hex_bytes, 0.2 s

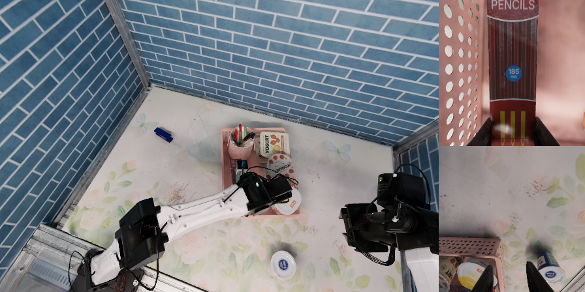R 334 575 66, 3 99 13, 2 13 -99, 36. L 72 688 174, -6 95 32, 100 4 8, 44. Camera 752, 0 88 47, 100 0 0

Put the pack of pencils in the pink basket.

8008008008008008009B67BD7F58BD806801802FFF
